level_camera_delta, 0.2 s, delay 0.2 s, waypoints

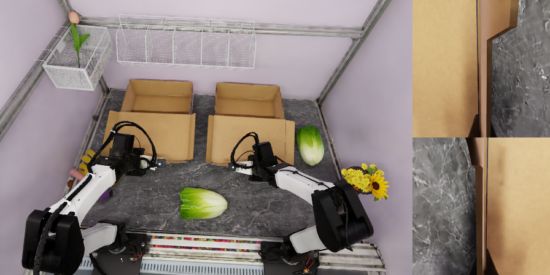R 203 867 429, -16 84 51, 5 -51 86, 2. L -223 811 423, 22 83 51, -3 53 -85, 2. Camera 908, 2 83 55, 100 -2 0

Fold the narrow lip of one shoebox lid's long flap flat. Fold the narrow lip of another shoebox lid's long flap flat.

R496499502499499502498 L502538516498501499498
